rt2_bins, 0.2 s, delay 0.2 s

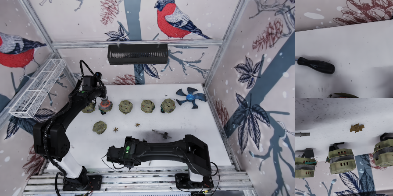R 181 4 161, 76 -8 -65, 20 97 13, 64. L 499 241 228, 78 -2 -63, -9 -99 -8, 7. Camera -121 -56 880, 64 0 -77, -2 -100 -1

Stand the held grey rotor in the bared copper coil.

0 128 128 128 128 128 128 80 128 128 124 128 128 128 255
